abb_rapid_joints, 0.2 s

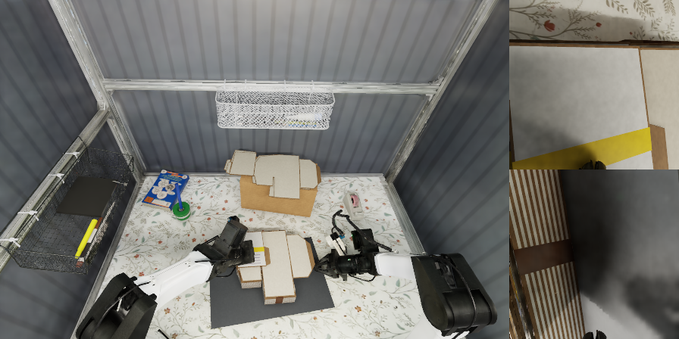R joints 7 101 39 -5 -51 27, 288 -131 39, 13 81 -57, -8 -56 -82, 0. L joints -32 84 45 -13 3 -41, 306 102 89, 48 -37 -80, 1 -91 42, 0. Camera -84 62 902, 69 3 -72, 4 -100 0
T_ROB_R: MoveAbsJ [6.9,100.8,39.0,-4.8,-51.2,27.2], vmax, fine, tool0;
T_ROB_R: g_MoveTo 0.0;
T_ROB_L: MoveAbsJ [-32.2,84.4,45.0,-13.4,3.1,-40.7], vmax, fine, tool0;
T_ROB_L: g_MoveTo 0.0;

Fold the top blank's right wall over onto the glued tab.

T_ROB_R: MoveAbsJ [7.2,101.1,40.3,-2.8,-52.3,27.6], vmax, fine, tool0;
T_ROB_L: MoveAbsJ [-32.3,84.7,44.6,-15.5,3.1,-40.2], vmax, fine, tool0;
